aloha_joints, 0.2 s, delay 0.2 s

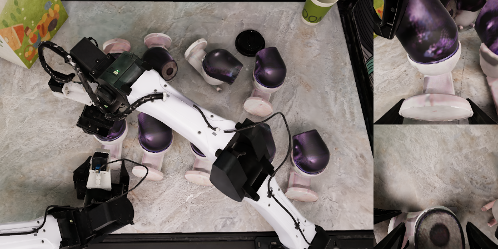R joints 53 140 137 -64 -15 -19, 303 170 119, 3 45 -89, 97 -23 -9, 82. L joints -69 77 9 16 -57 -38, 207 153 43, 91 -2 -42, -8 -99 -14, 78. Camera -1 -21 828, 37 -3 -93, -1 -100 2
[-1.198, 1.336, 0.164, 0.275, -1.000, -0.661, 0.83, 0.920, 2.449, 2.393, -1.121, -0.258, -0.331, 0.87]

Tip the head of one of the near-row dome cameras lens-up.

[-1.200, 1.338, 0.164, 0.277, -1.000, -0.660, 0.64, 0.897, 2.330, 2.217, -0.906, -0.321, -0.367, 0.51]
